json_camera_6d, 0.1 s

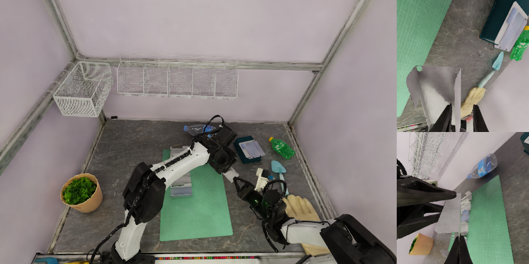R 157 198 819, -55 -54 64, 50 41 76, 1. L 135 143 836, 47 42 78, 67 -74 -1, 23. Camera 881, 6 -66 -75
{"right": {"position": [0.157, 0.198, 0.819], "rotation": [0.674, -0.737, -0.044, 0.498, 0.409, 0.765], "gripper": 0.001}, "left": {"position": [0.135, 0.143, 0.836], "rotation": [-0.573, -0.527, 0.628, 0.671, -0.742, -0.011], "gripper": 0.023}}

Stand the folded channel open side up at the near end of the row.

{"right": {"position": [0.157, 0.198, 0.819], "rotation": [0.675, -0.737, -0.044, 0.497, 0.409, 0.765], "gripper": 0.000}, "left": {"position": [0.135, 0.143, 0.836], "rotation": [-0.567, -0.530, 0.630, 0.672, -0.740, -0.017], "gripper": 0.019}}
